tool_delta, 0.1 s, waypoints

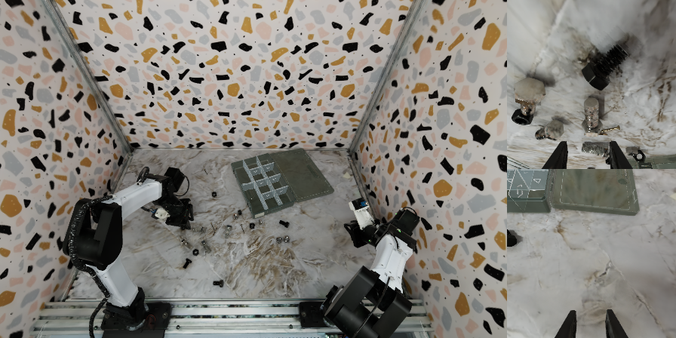R 344 749 385, -26 69 68, 93 -1 36, 25. L -235 820 426, 30 95 -6, 11 2 99, 34. Camera 883, 1 76 65, 100 -1 0

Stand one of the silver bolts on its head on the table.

R490500505500499501499 L497500501497495498499
